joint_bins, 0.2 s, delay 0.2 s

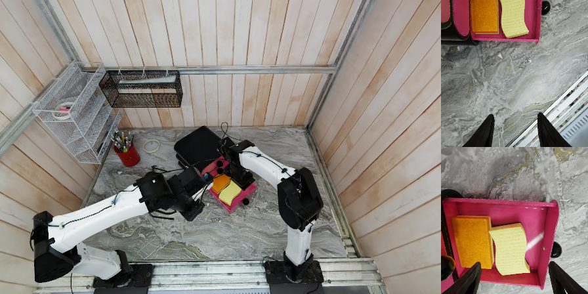R joints 33 108 88 -65 8 78, 327 -125 109, 13 -7 -99, -72 -69 -5, 79. L joints -59 82 77 -64 -5 -13, 177 40 202, 25 -26 -93, -71 -70 0, 47. Camera -123 -49 880, 64 0 -77, -2 -100 -1

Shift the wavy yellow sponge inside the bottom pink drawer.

135 123 112 148 119 152 199 128 128 128 128 128 128 127
